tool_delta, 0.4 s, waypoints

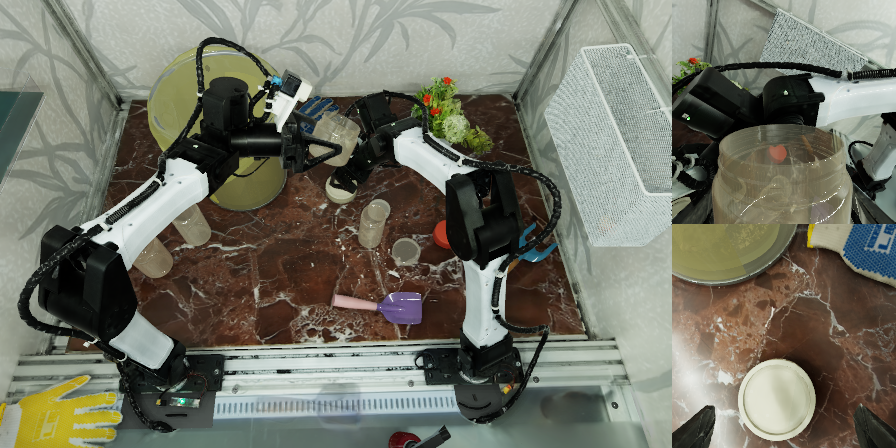R 27 805 571, -48 84 25, 47 1 88, 93. L -8 580 473, 97 20 17, 24 -43 -87, 78. Camera 887, 1 89 46, 100 -1 0

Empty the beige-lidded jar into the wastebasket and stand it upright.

R500500500500500500501 L456517493495510522460
